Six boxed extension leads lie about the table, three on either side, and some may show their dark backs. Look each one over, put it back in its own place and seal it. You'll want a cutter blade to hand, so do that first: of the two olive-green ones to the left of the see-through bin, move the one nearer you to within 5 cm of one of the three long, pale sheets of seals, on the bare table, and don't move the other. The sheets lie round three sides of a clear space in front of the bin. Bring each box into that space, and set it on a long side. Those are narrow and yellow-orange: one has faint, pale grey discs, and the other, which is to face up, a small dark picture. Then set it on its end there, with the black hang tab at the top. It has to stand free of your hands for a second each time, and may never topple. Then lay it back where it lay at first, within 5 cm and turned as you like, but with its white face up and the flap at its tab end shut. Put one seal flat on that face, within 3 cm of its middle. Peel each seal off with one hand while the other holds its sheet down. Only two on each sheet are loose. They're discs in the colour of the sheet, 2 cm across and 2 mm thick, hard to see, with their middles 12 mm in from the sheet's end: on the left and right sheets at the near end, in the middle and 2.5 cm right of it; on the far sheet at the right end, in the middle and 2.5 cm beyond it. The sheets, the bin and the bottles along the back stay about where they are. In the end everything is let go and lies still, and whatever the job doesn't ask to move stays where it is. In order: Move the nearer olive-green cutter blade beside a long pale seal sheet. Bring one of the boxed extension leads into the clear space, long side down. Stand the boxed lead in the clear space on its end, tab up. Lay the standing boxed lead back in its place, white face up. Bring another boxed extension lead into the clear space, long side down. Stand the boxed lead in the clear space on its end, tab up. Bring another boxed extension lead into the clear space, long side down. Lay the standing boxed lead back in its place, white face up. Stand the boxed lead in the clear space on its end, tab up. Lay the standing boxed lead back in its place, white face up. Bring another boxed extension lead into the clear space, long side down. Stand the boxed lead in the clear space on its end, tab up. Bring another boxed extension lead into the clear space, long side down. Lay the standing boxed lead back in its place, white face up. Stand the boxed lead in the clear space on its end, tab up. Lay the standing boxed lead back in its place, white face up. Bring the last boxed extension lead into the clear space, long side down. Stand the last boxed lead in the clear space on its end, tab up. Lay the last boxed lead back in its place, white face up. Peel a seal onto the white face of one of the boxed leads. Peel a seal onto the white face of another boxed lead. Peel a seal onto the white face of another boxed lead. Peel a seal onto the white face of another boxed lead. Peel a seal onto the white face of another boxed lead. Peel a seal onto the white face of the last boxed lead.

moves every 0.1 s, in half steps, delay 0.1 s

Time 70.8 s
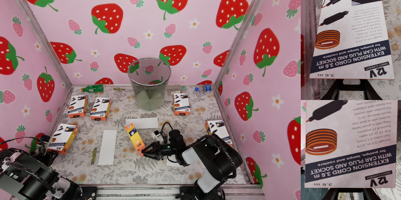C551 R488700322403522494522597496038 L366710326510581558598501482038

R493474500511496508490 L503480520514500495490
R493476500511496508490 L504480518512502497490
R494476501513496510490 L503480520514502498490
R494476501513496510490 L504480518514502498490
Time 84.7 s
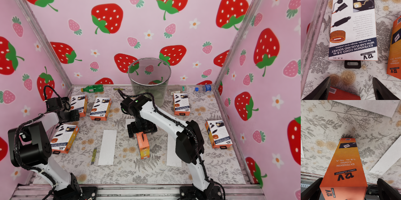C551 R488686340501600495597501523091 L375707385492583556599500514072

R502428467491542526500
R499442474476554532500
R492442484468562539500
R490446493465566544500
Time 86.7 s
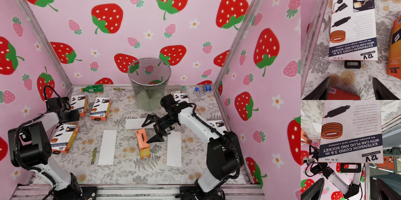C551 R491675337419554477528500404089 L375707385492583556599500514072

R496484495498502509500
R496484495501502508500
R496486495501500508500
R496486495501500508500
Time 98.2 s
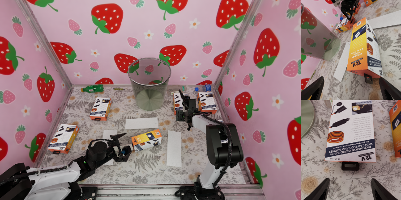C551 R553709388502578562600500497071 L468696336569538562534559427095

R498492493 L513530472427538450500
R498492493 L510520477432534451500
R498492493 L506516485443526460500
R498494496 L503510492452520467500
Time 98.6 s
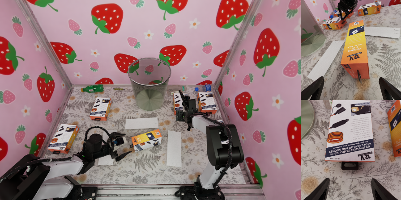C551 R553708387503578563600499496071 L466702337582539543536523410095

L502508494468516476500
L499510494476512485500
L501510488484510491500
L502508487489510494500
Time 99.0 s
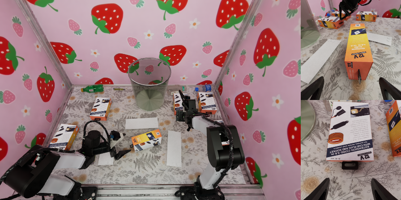C551 R553707387503577564600499495071 L466703338587535535536505407095

L502508487491508496500
L501510488491508498500
L500512490491506498500
L499512492491506498500
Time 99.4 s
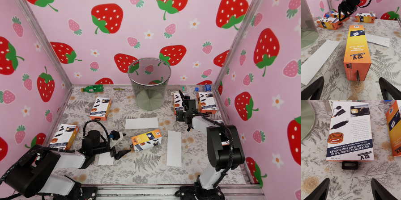C551 R553707387503577564600499495071 L466702338588534534534504406095

L499514492493504500500
L500508493496504499500
L501504496
hold
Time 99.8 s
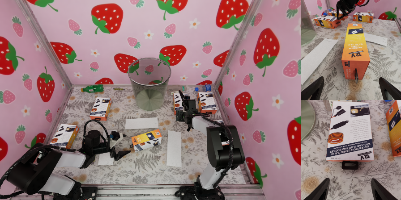C551 R553707387503577564600499495071 L466703337589535531532501405095

hold
hold
hold
hold
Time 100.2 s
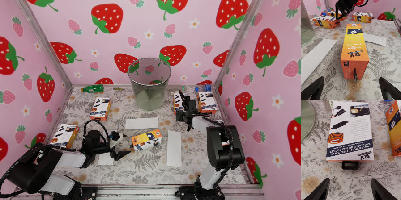C551 R553707387503577564600499495071 L466703337589534530532501405095

hold
L510502503
L521500506500498500500
L546480515511498486500
L566456525523498472500
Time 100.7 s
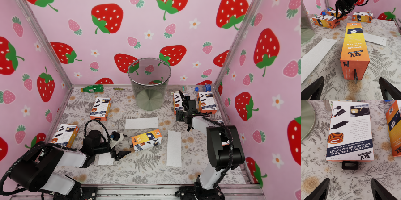C551 R553707387503577564600499495071 L468704337589534529531500405095

L568480529519498472500
L559500532511496476500
L548502529508494483500
L543494522508494489500
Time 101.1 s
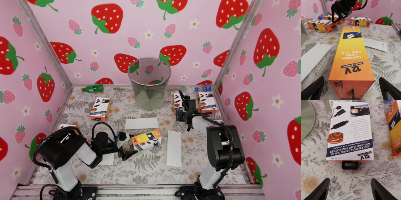C551 R553707387503577564600499495071 L477708339592527528529498404095

L538480516510496490500
L529486512508496493500
L517494508504496498460
L508498506503496500460
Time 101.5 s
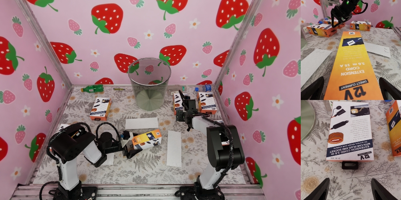C551 R553707387503577564600499495071 L482708341593522528529500404086

L505498504503496500461
L505498504503496500482
L505498504501496498489
L503498502501496498489
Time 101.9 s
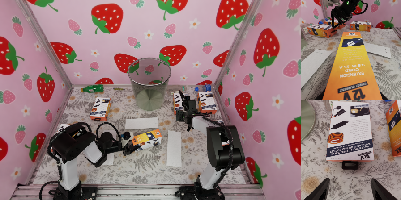C551 R553707387503577564600499495071 L482707341593522529529500404050

L503498502500498500489
L502492501
L500484500499500502490
L500482497493498510490
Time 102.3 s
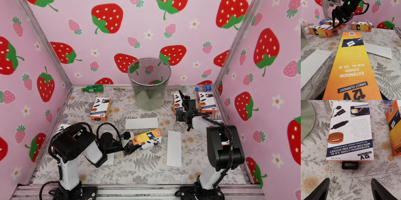C551 R553707387503577564600499495071 L483707341593522530530500405050

L498480496488498516490
L493488492480496527490
L486508489472496537490
L482510484472496544490
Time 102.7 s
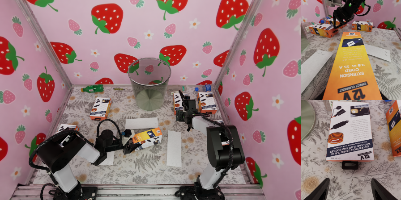C551 R553707387503577564600499495071 L483702341591528530532497405050

L480504480474496545490
L477492478477496548490
L474482478478496549490
L469482474478498553490
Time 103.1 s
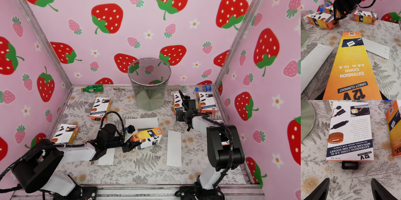C551 R553707387503577564600499495071 L482698341584545529535495407050

L463484470476498555490
L456486465474498561490
L449486462474498565490
L444480458473498570490
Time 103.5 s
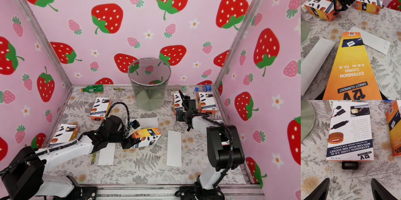C551 R553707387503577564600499495071 L482691340572565527538496408050

L438478456470498573490
L430484453466496579490
L423492450462496584490
L421494448461496588490
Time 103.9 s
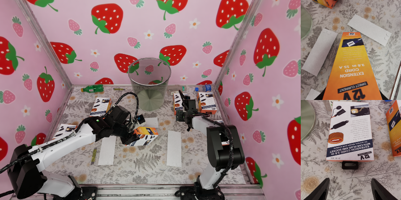C551 R553707387503577564600499495071 L480681339550584521541499409050

L423492450463496590490
L435506456465496584490
L445518464466496579490
L453532470468496569490
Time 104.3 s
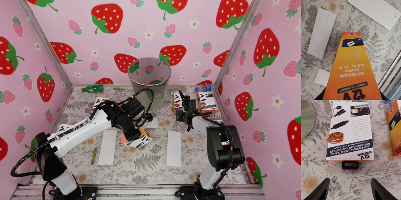C551 R553707387503577564600499495071 L479678338520597511540502409050

L462538474473496560490
L462528474479498544490
L464516475483498532490
L462502477488498523490
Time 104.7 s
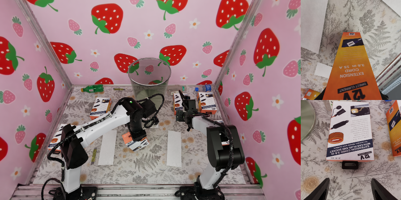C551 R553707387503577564600499495071 L481684339499600502540503408050

L462494477488498519490
L464494475490498517490
L464498475490498517490
L465498476490498517490
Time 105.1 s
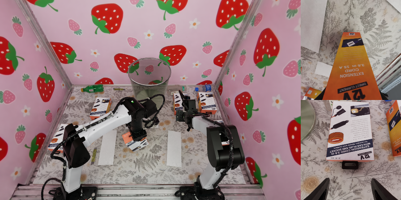C551 R553707387503577564600499495071 L481684339497600502540503409050

L465498476490498517490
L470498477489500514490
L474498481492500511490
L481498486493500510490
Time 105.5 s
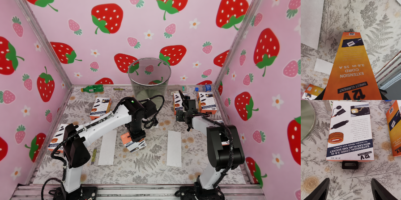C551 R553707387503577564600499495071 L478684337493600500541502409050

L487500490495500506490
L494500495
hold
hold
